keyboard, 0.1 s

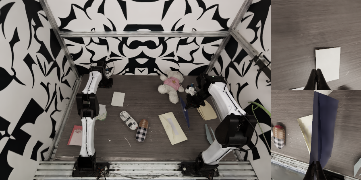R 328 719 434, -28 96 0, 96 28 4, 1. L -188 810 667, 23 94 24, 97 -20 -14, 0. Camera 904, 1 78 62, 100 -1 0

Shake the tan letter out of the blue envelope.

R> d7 f2 q2 l3 x1 L> d2 r3 w5 i1
